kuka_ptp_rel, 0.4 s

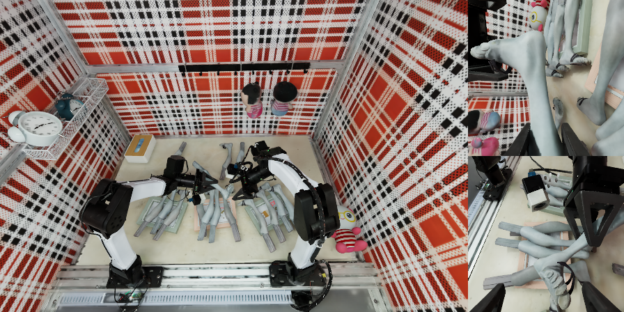R joints 19 99 79 -64 -52 -75, 277 -75 178, -17 77 -62, 99 14 -9, 80. L joints -21 105 55 11 61 113, 334 12 128, 3 -95 -31, -23 29 -93, 29. Camera -128 -83 876, 64 1 -77, -1 -100 -2

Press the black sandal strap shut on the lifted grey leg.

R: PTP_REL {A1 1.08, A2 0.69, A3 -1.16, A4 1.60, A5 -0.07, A6 1.12}
R: GRIP(79.9)
L: PTP_REL {A1 0.13, A2 -0.04, A3 -0.03, A4 0.21, A5 0.03, A6 0.07}
L: GRIP(6.9)
